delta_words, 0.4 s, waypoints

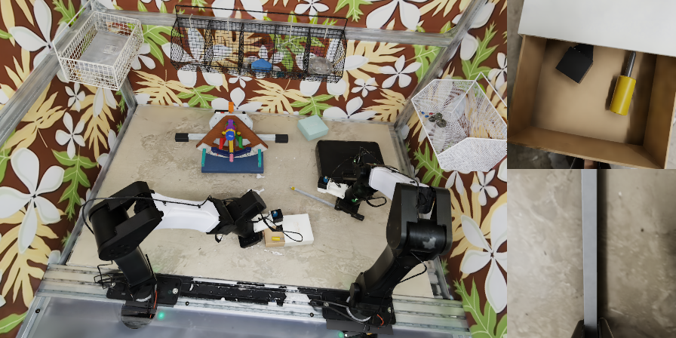R 315 861 447, -21 97 11, 46 0 89, 11. L 42 858 343, 49 87 12, 24 0 -97, 11. Camera 876, 2 82 57, 100 -3 0

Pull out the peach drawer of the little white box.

R right 2 up 3 away 1 tipaway 0 open 9 L left 23 near 2 close 2
